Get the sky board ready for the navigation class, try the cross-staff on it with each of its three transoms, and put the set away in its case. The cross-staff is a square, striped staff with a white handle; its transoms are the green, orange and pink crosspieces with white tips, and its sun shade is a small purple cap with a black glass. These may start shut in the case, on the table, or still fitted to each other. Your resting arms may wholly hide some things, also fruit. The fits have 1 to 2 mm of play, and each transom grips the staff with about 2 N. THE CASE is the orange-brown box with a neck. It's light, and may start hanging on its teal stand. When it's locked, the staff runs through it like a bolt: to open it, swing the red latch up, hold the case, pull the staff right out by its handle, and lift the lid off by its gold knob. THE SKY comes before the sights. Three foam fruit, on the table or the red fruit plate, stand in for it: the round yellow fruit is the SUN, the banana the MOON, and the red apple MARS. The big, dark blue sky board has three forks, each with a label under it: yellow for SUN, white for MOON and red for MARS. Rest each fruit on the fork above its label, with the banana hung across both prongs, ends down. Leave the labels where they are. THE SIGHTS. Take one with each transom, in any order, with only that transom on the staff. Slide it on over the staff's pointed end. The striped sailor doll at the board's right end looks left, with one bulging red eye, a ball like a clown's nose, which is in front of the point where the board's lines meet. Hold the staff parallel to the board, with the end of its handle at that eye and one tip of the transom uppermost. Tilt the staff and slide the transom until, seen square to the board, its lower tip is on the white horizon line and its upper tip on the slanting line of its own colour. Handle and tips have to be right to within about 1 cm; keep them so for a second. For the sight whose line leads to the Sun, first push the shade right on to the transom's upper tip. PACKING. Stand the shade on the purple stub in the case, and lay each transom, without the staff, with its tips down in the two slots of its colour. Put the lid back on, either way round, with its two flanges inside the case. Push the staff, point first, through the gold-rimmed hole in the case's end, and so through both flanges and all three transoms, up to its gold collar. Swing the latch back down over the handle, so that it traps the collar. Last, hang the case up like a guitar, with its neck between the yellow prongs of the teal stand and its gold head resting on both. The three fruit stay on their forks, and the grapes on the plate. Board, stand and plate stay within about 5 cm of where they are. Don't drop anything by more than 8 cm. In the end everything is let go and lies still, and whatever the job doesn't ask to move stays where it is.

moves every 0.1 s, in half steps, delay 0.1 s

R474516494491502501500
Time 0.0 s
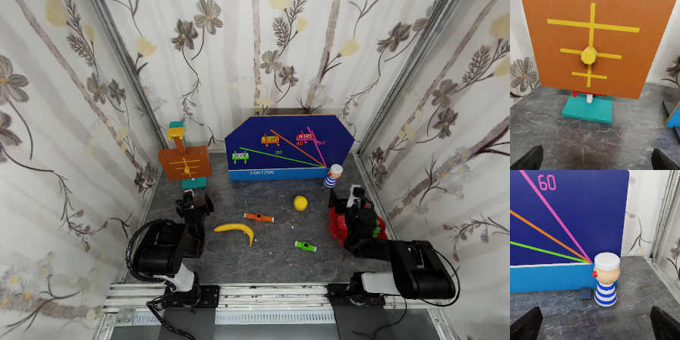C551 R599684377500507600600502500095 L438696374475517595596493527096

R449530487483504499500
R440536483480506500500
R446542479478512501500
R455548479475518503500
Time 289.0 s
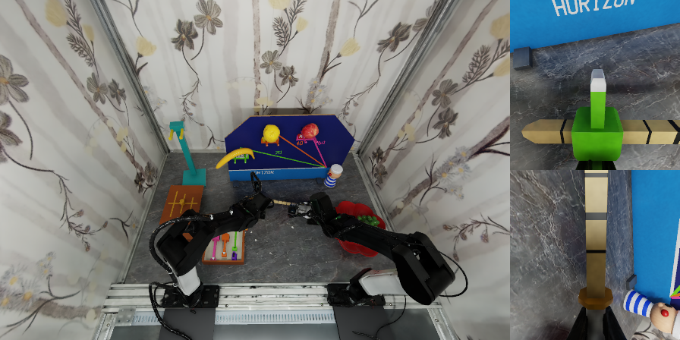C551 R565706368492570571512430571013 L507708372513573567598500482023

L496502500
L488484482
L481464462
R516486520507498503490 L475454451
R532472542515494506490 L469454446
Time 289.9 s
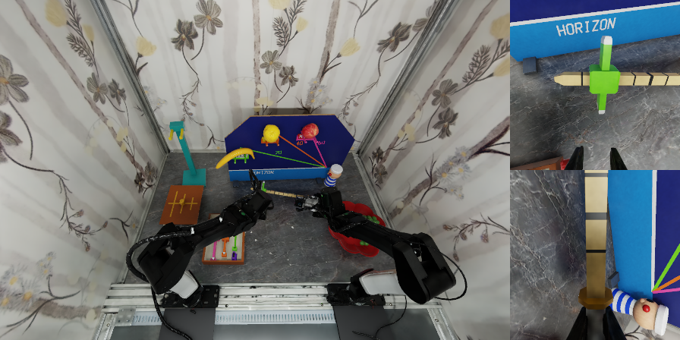C551 R572700377488562577514424563013 L507695365518570569598495479024

R539482568529480508490 L468526484495494513500
R537490572531478509490 L472520488495494511500
R533492570533478509490 L474518489496494509500
R534494573537480509490 L478516491497496507500
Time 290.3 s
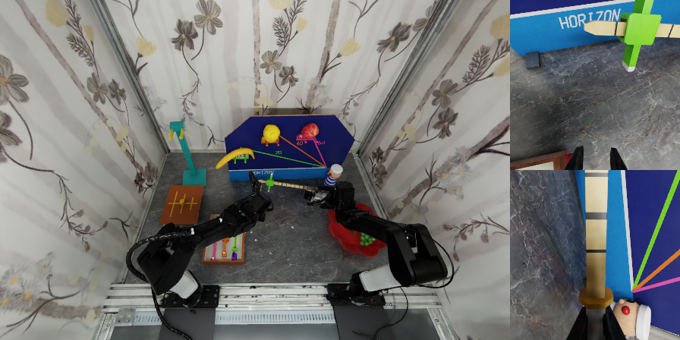C551 R580699388481552583514417555013 L505697364515572568598498480024

R534488575542480509490 L485508494
R530484573542482509490 L492502499
R522472572549486508490 L497496503
R512462566554490505490
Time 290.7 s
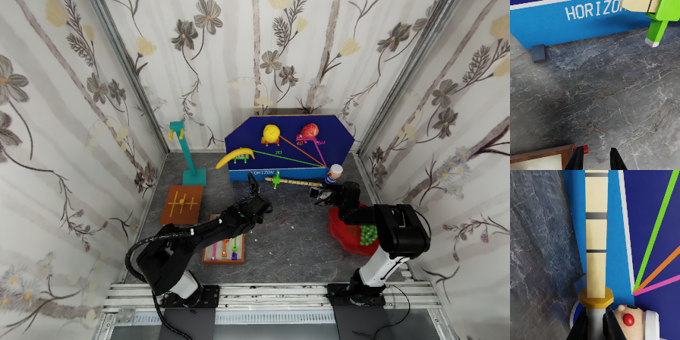C551 R588705400473539588515411543013 L503699363512573567598500482024

R504460547546494504490
R503460538544498503490
R509456536542502503490
R511462535540504504490
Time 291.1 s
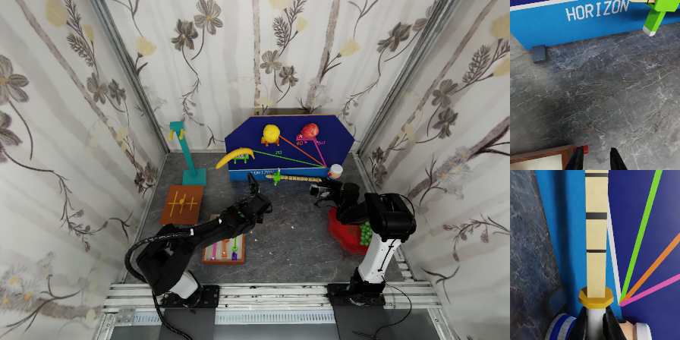C551 R587703407470521593514404526013 L503699363512573567598500482024

R511472526531506504490
R514476519526506505490
R518476519524506504490
R525482519522508505490
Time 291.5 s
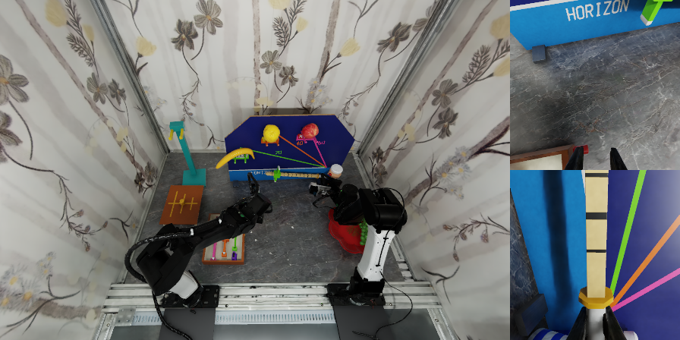C551 R587701410470510595514402515013 L503699363512573567598500482024

R523488518520508504490
R524490515516508504490
R523492507511508505490
R523492503507508505490
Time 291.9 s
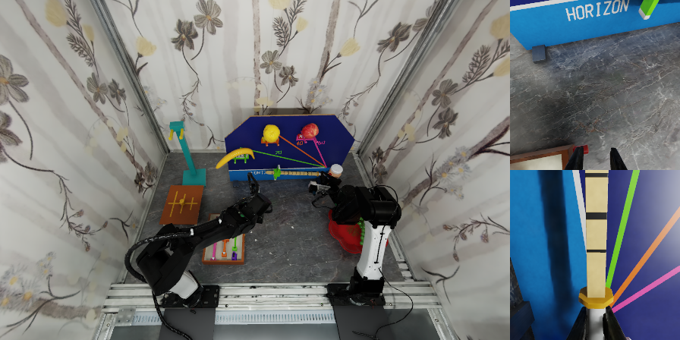C551 R588701413471502596514401507013 L503699363512573567598500482024

R519494501504506506490
R519498501502506505490
R519502501500506504490
R517504501500506504490
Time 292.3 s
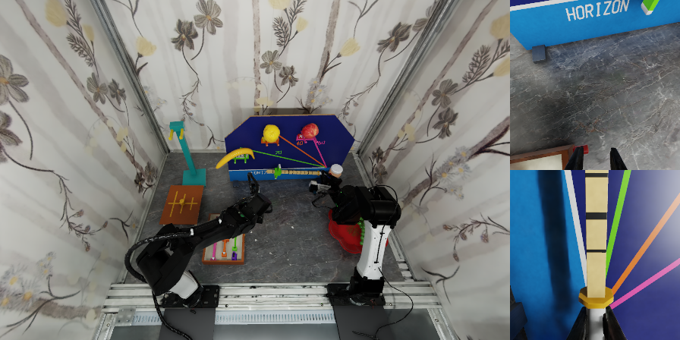C551 R588699413471500596515401504013 L503699363512573567598500482024

R511504500
R506502500
hold
hold
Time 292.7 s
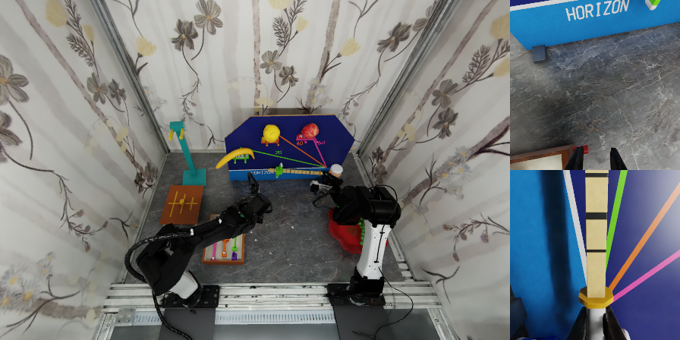C551 R590700413473499596517402504013 L503699363512573567598500482024

hold
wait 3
R503504499
R505508498497502501490
R505508498
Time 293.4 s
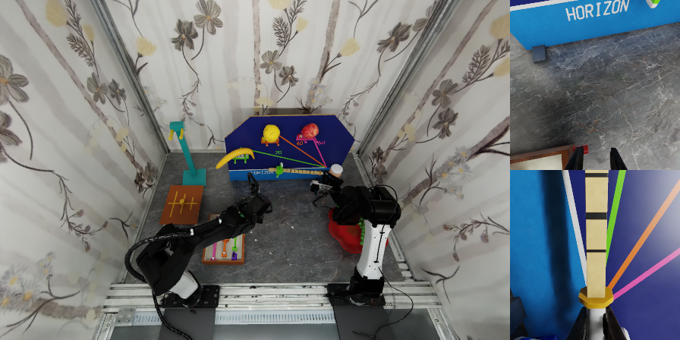C551 R590700413474499596517402504013 L503699363512573567598500482024

R503506499
R501506498
R501506498
R501506498
R499506497
R499506497
R499506497
R499506497
R499506497
R499506497
R499506497
R498504499
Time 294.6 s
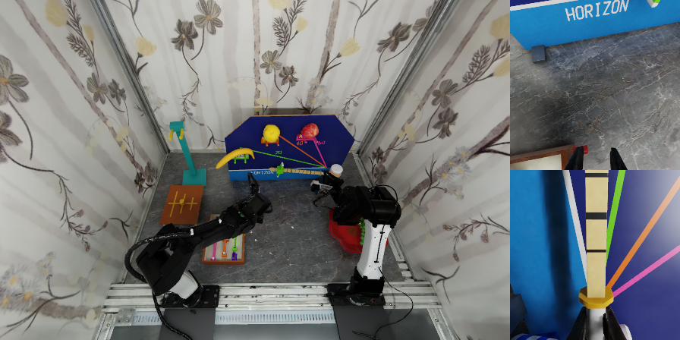C551 R591700413474499597517402504014 L503699363513573567598500482024

hold
hold
hold
hold
hold
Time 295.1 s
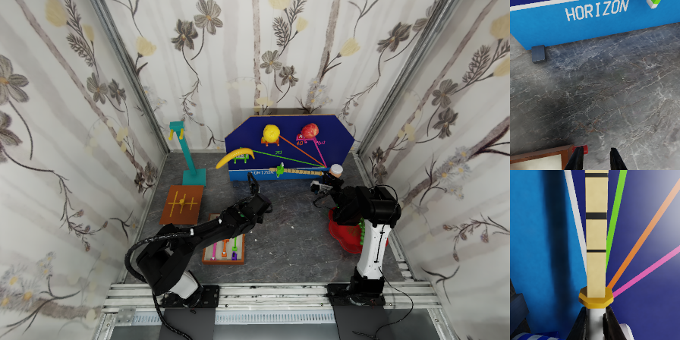C551 R591700413474500597517402504014 L503699363513573567598500482024

hold
hold
hold
hold
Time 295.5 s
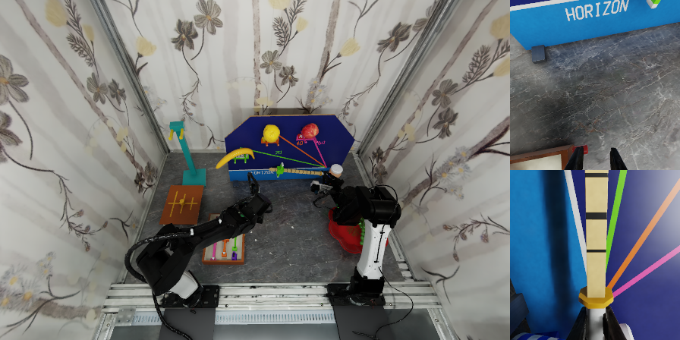C551 R591700413475500597517402504014 L503699363513573567598500482024

hold
hold
hold
hold
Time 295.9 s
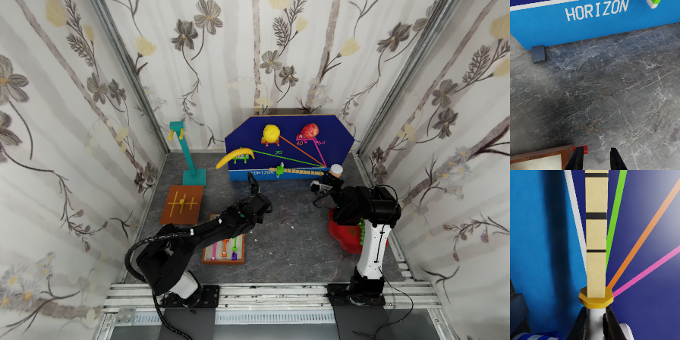C551 R591700413475500597517402504014 L503699363513573567598500482024

hold
R497502486487496501490 L488484478488496502500
R495502472476494501490 L476466455477490503500
R492498468474494500490 L472460449472490504500
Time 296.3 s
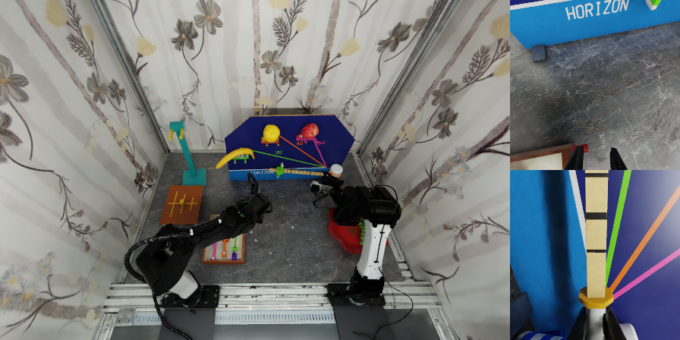C551 R591703411474506596518402511014 L502696362512575565599500483024

R489480465472492499490 L460466435463486506500
R486480462466490499490 L449486416452484510500
R485492463470488498490 L452508423456488512500
R477498456465488496490 L448520413452486512506
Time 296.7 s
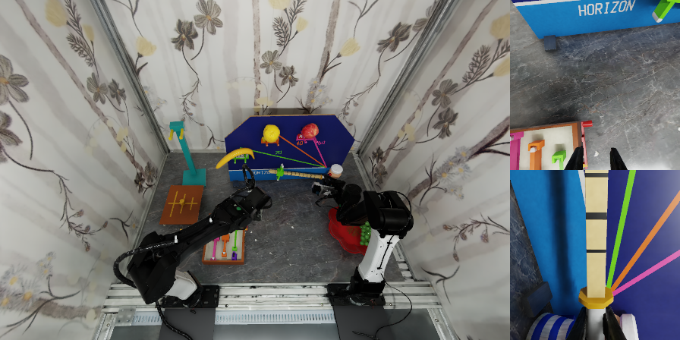C551 R590699406473519594518405524014 L499688355509582556599496489024

R469510444458486496490 L444526405449484513506
R455506427453486493490 L441532402444482514500
R441494419453488493490 L441536402447482512500
R439500429460488492490 L449534416454484511500
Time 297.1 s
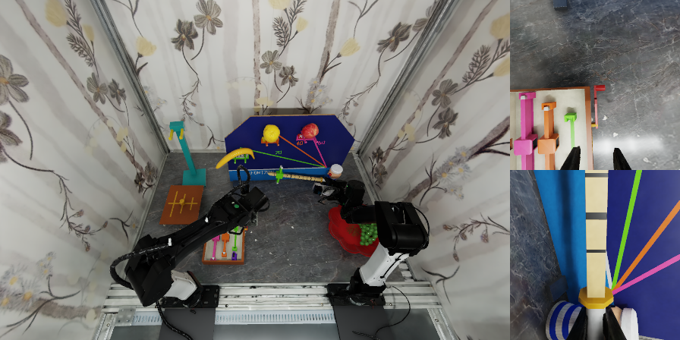C551 R586697399470536589516410541014 L494690344504592538600497496029

R443512424456492490490 L461526438466490509500
R450520423454496490490 L470522457476492510500
R458510430461496490490 L476518470484494508500
R452494432464496492490 L477514477488494508500
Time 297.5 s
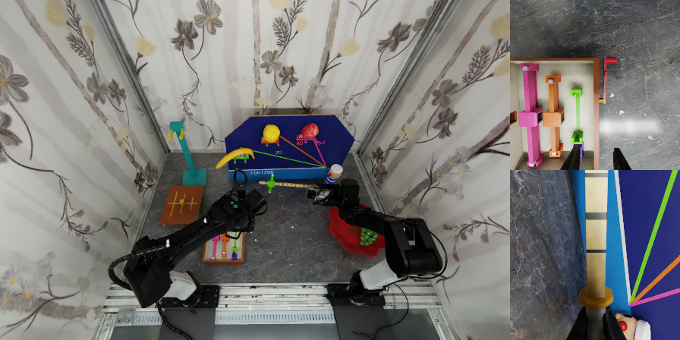C551 R577699387469554578510420559014 L492691339503596529600497499029

R452490432463498491490 L478514480488496508500
R455488438466500492490 L478514480490496509500
R452492432466500494490 L481512483490496509500
R455500427462500493490 L486510488493498506500
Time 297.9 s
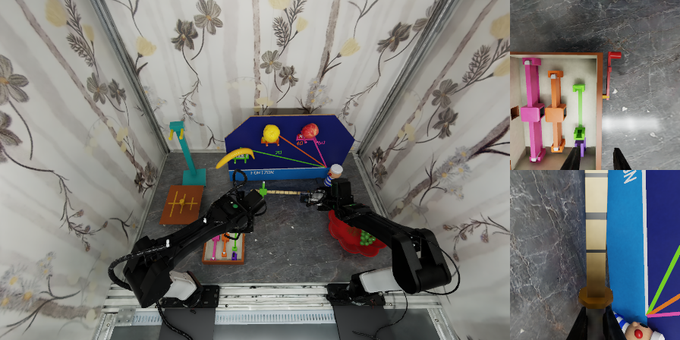C551 R569698379470567568505430572013 L490692338501596527600499500029

R461500434466500494490 L490510492496498505500
R458500430466500492490 L495508496
R457502428464500492490 L496506498
R459500433468500493490
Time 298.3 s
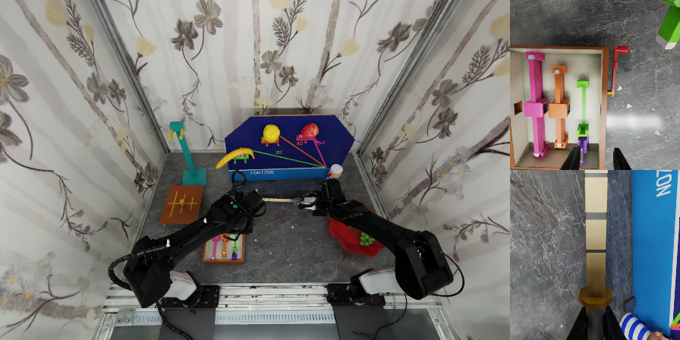C551 R562700370473578556502442582013 L489693337500597525600500501029

R456504429466500494490
R462514430464500493490
R460520431464500492490
R476516449473500493490
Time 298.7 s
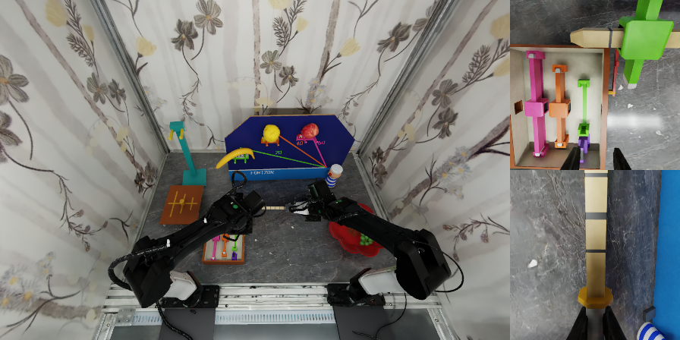C551 R553702360475587542499457590013 L489693336499597525600500501029

R482512455476500494490
R484506461480500496490
R477504462482498497490
R477504462482498497490
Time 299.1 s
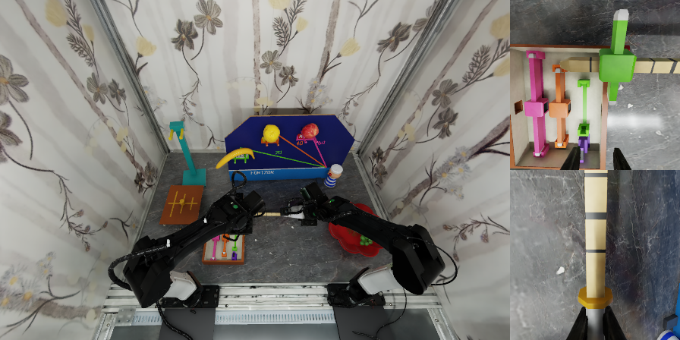C551 R551704355477591535499464593013 L489693336499597525600500501029

R483502469484498497490
R487500473486498498490
R487500473487496499490
R486500472487496499490
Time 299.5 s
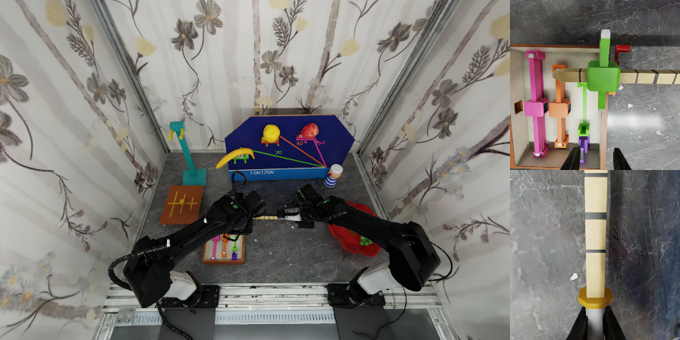C551 R548706352479593529500470595013 L489693336499597525600500501029

R484500471487494499490
R484498476487494499490
R489494480489496500490
R492494484491496501490
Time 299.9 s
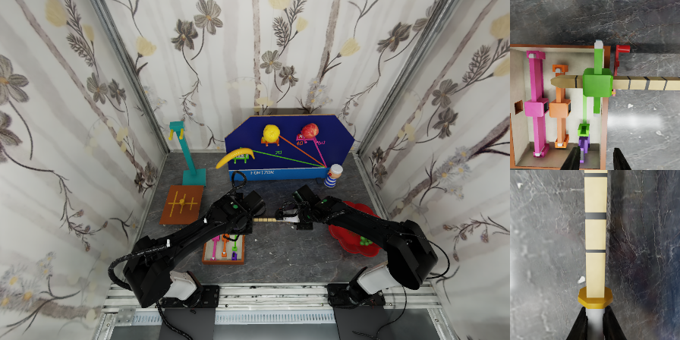C551 R547707351480594527499473596013 L489693336499597525600501501029

R494494484493494501490
R494494484493494501490
R494494484493494501490
R493494486495494502490
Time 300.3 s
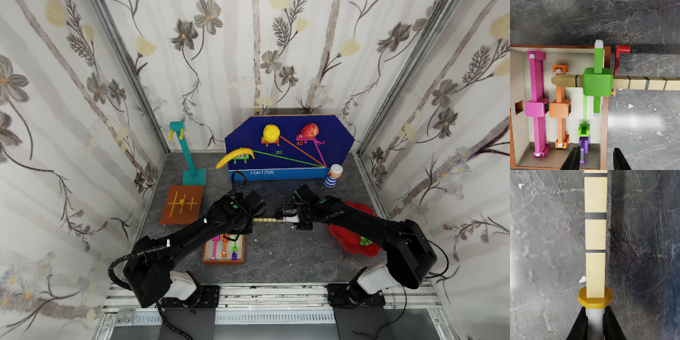C551 R547706350480595525500474597013 L489693337499597525600501501029

R494496489497494501490
R497498492
R498498495
R498496499
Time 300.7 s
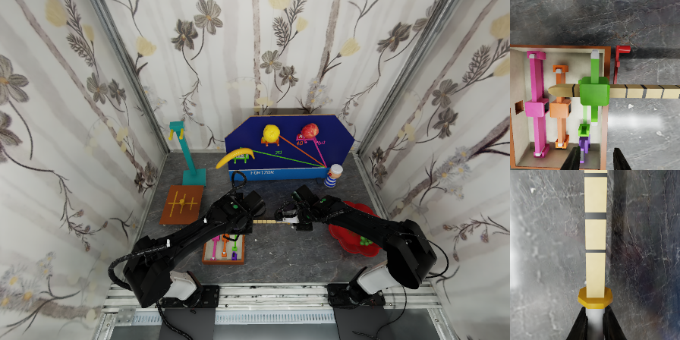C551 R546706348480595523498476597013 L489693337499597525600501501029

hold
R499496502
R499496502
R499496502
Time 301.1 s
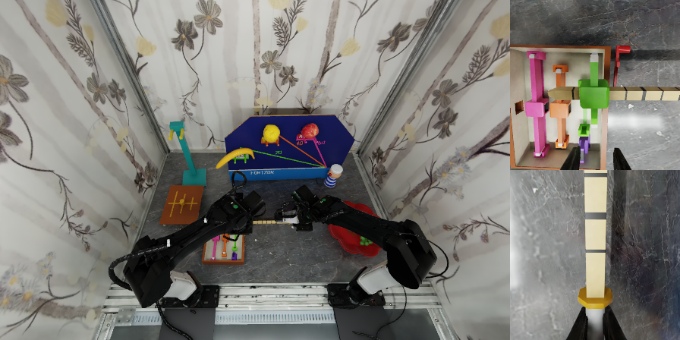C551 R546706348479595523497476597013 L489693337499597525600501501029

R499496502
R499496502
R499496502
R499496502
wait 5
L499518508
L496534516499498502500
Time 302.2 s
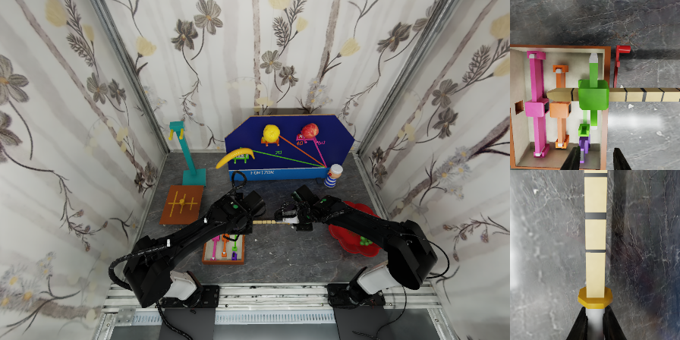C551 R546706348479595523497476597014 L489693337499597525600501502029

L496544520
L503530519
L507520518
L510514517504502495500
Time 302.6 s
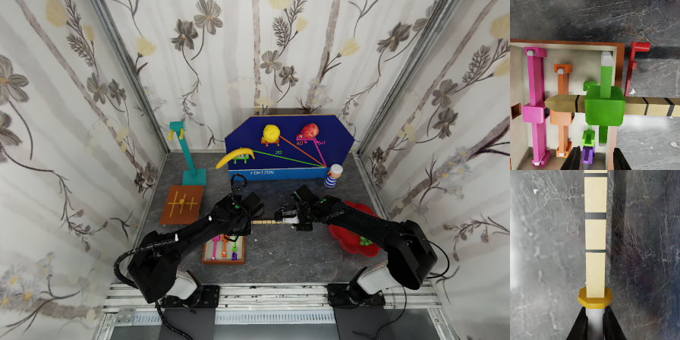C551 R546706348479595523497476597014 L487700338496597522600504504029

L506518516
L507518514
L508518512
L508514512
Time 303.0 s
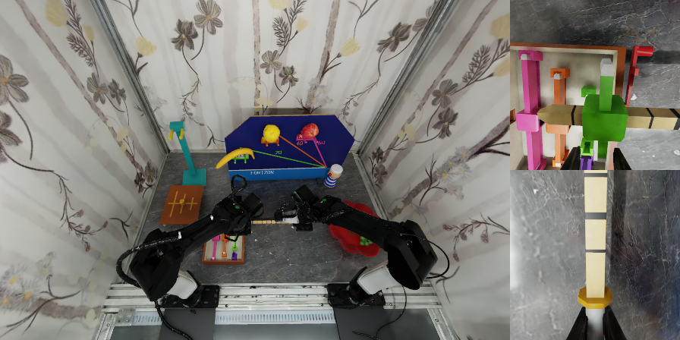C551 R546706348479595523497476597014 L487703339496597523600504504029

L508514512
L506512511
L507506509
L508502508
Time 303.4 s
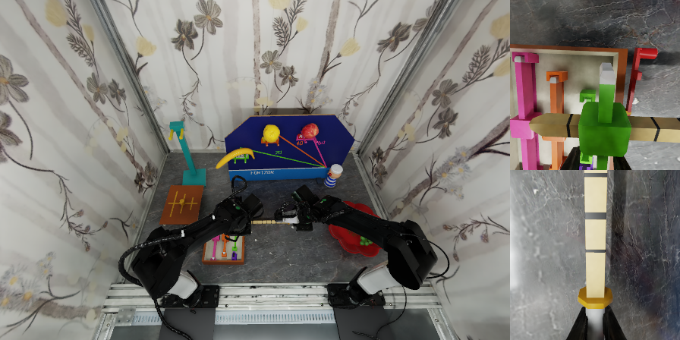C551 R546706348479595523497476597014 L487705340496597523600503504029

L508498506
L507500505
L507500505
L505500504
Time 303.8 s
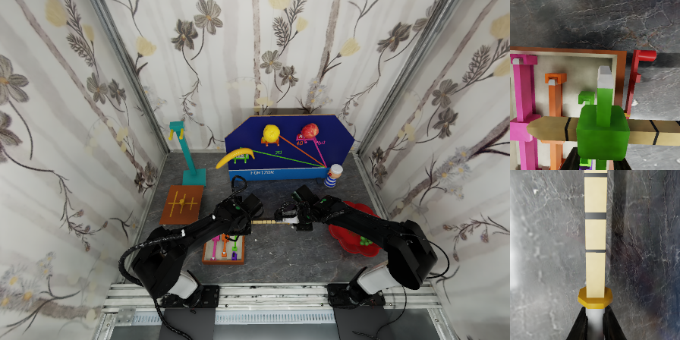C551 R546706348479595523497476597014 L487705340496597523600503504029

hold
hold
hold
L501500498500500500470
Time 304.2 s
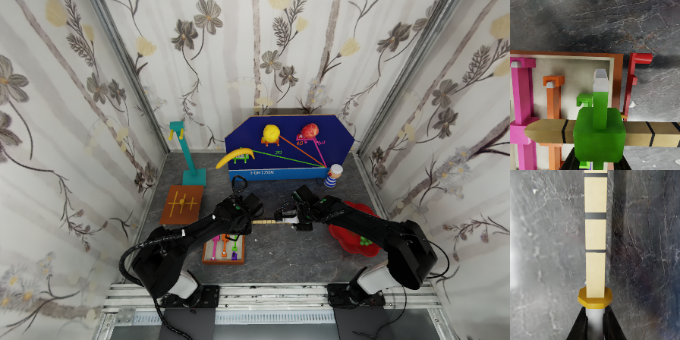C551 R546706348479595524497475597014 L488705341497597524600502503029

L501500498500500500470
L501500498500500500488
L501500498500500500494
L501500498500500500494
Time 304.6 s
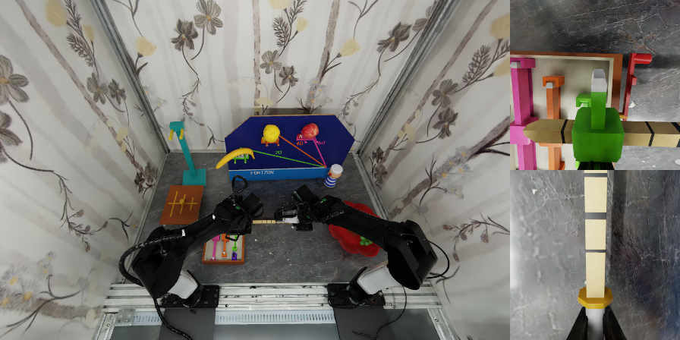C551 R546706348479595524497475597014 L488705341497597524600502503007

L501500498500500500494
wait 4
R504500500 L500500500499496502494
R507500499 L501500498498494504494
R513500499 L500500500500494504494
R518500499 L499498502501494503494
R517500496 L498496504
R519502495 L498494504
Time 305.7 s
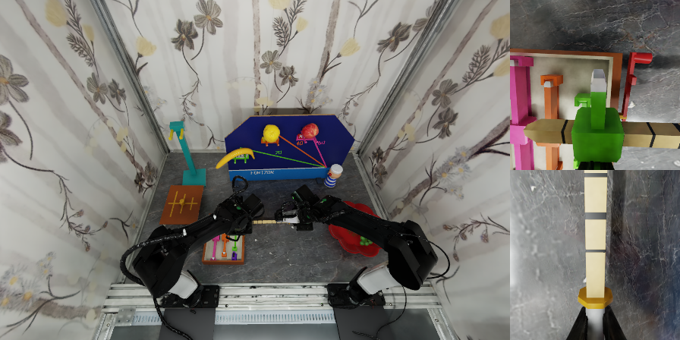C551 R547705349480595525496474596014 L488706341497597524600502504007

R522504494 L497494503
R523506492494502504490 L497496503
R524508490494502504490 L497496501
R524510489492500503490 L496500498
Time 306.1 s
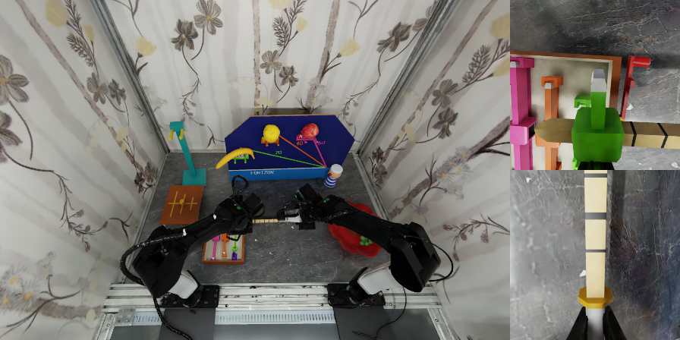C551 R549705350480594526496473596014 L489705342497597525600502506007

R522510488492500503490 L495500496
R523510486492500503490 L494500498
R523512486492502503490 L494500498
R522512483492502503490 L496500498
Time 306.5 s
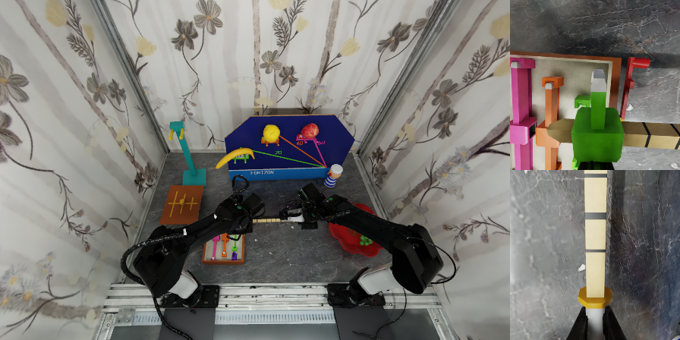C551 R552704350480594526496473596014 L489705341496597525600502506007

R523512486493502501490 L497502497
R525512487493502501490 L497502497
R525512487493502501490 L496502498
R528512486493502501490 L496502498
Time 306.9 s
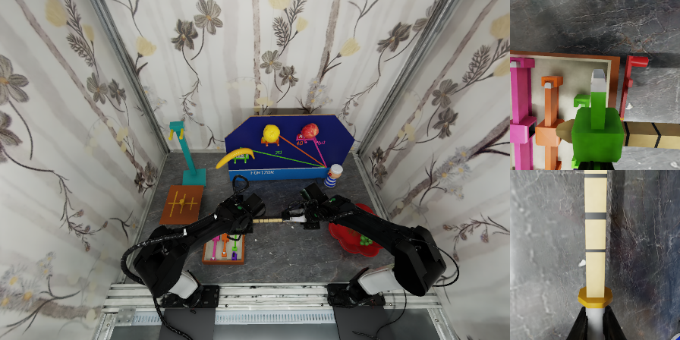C551 R553704350479594526496473596014 L489705341496597525600502505007

R530512486493502501490 L496502498
R528512486493502501490 L496502498
R530512486491502501490 L496502498
R528512486491502501490
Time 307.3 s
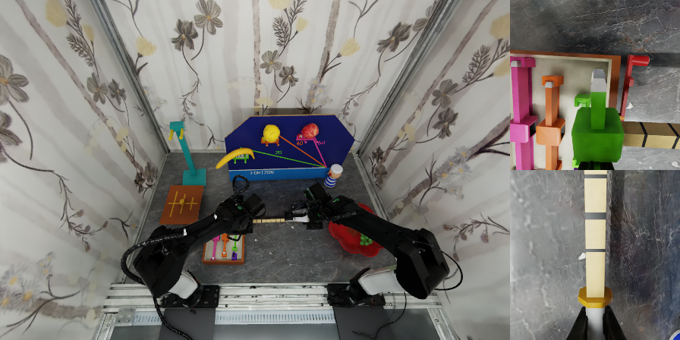C551 R556704350479594526496472596014 L488705341496597525600503505007

R525514487491502501490
R526514485493502501490
R526514485492504503490
R526516485492504503490
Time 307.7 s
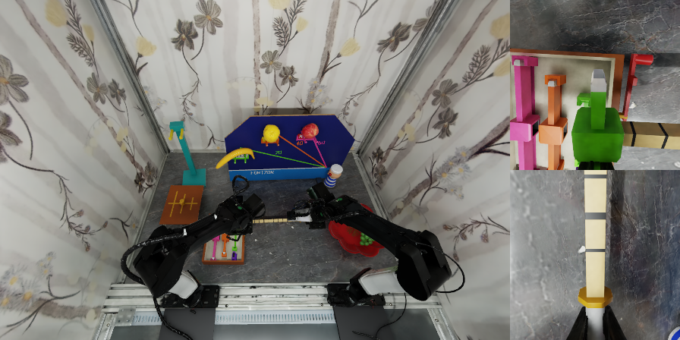C551 R559704350479594526495472596014 L488705341495597525600504505007

R523516486490502502490 L504502502
R523516486490502502490 L504502502
R521516485490502502490 L504502502
R522516483491502501490 L506500500
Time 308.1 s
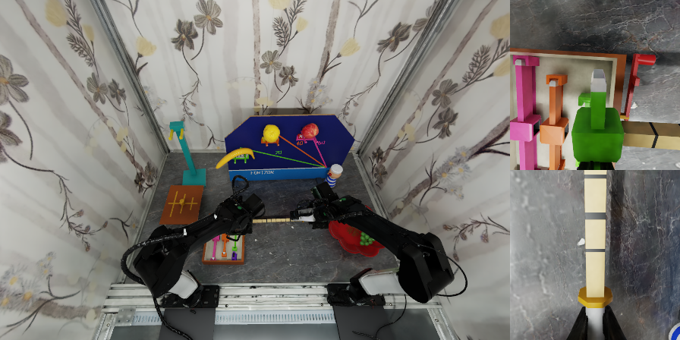C551 R562704351479594526495472596013 L487705341494597524600504506007

R525516482491504501490 L508500501
R523518481490504502490 L507500503
R519520480488502502490 L507498503
R512522477488500502490 L506498502
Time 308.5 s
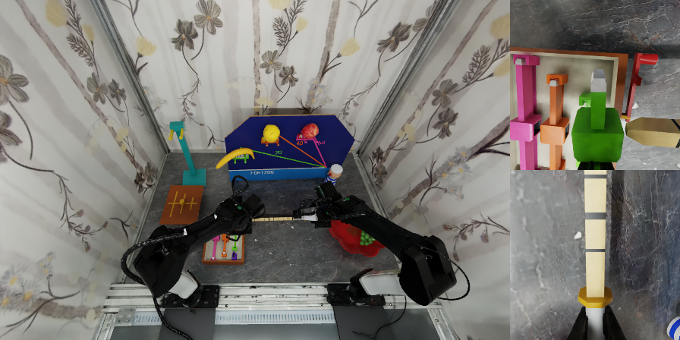C551 R564703351479594528497471596013 L487705341494597524600505506007

R508524475487500499490 L506498500
R508524475487500499490 L506498500
R507524477487500499490 L504498500
R507522479489500500490 L504498502
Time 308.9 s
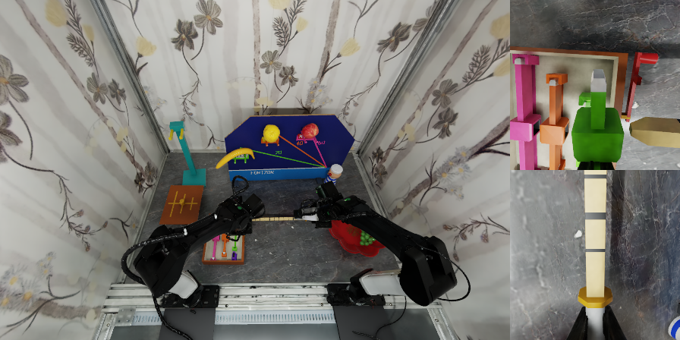C551 R564703351479594527497472596013 L487706340494597524600504506007

R506516485492500499490
R504510491
R502504496
hold
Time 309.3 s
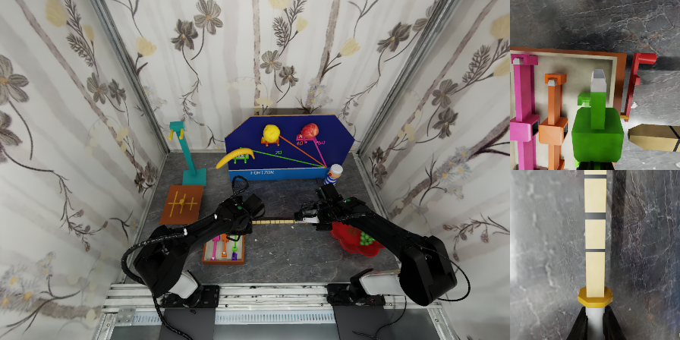C551 R565705348479595523497475597013 L488706341495597524600504506007

hold
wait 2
L485498494496502500494
L470498488492502499494
R531496498 L471496475486504498494
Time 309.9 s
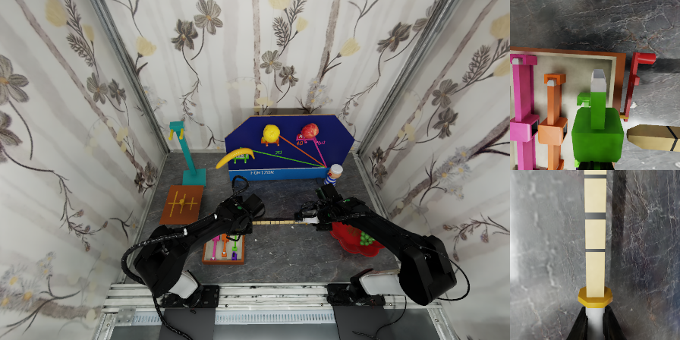C551 R565706348479595523497476597013 L487706341495597523600503506007

R556494495 L478494465481506499494
R570492493 L489494459477508497494
R557488487 L490494461479506498494
R527490487501492503490 L489494459477506499494
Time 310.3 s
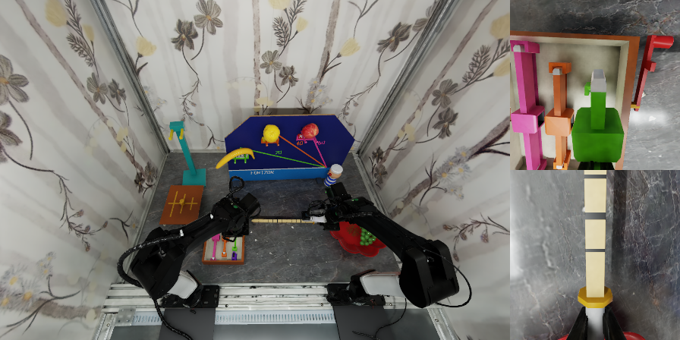C551 R575705349480595523501476597013 L485706336497599514600502504007

R506494490501492503490 L490494457475506498494
R498498490499494502490 L492492458475506498494
R497498492 L493498469482504497494
R499498493 L495504481488504497494
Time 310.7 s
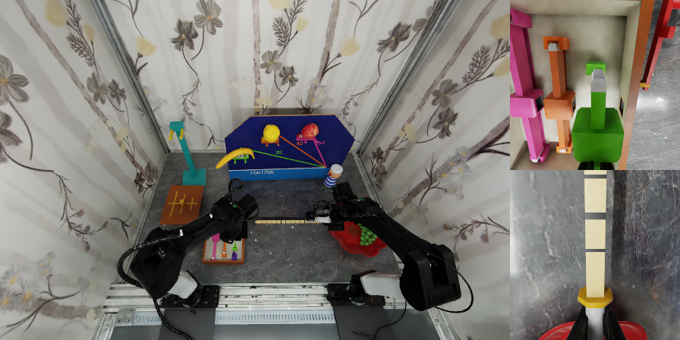C551 R576705348479595523498477597013 L484707331498600504600502502007

R498496495 L496508490494502500494
R498498495 L495514491494502500494
R499496497 L495518491
R499498497 L494522493
